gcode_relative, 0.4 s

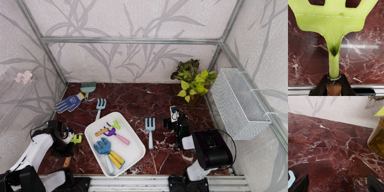R 377 -252 82, 92 16 -36, 21 -97 11, 94. L 139 336 52, -1 -5 -100, 3 -100 5, 21. Camera -135 -66 884, 64 -1 -77, 0 -100 1

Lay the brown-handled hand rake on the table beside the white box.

T2 G91 G1 X0.0 Y-0.2 Z-15.8 A0.1 B-0.1 C0.1 S0.0
